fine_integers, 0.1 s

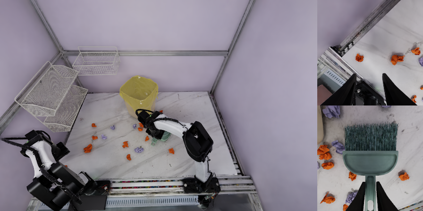R 282 -59 87, 20 -10 -98, -48 -88 -1, 21. L 141 470 120, 13 15 -98, 74 -67 0, 51. Camera -130 -48 897, 63 -3 -78, -3 -100 2
28192,-5890,8654,29755,-7675,3353,2136,14123,46998,11997,-27819,-12391,-2796,5145

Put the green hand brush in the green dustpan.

28109,-5960,8434,29743,-7662,3317,1534,14121,46996,11993,-27820,-12391,-2794,5213
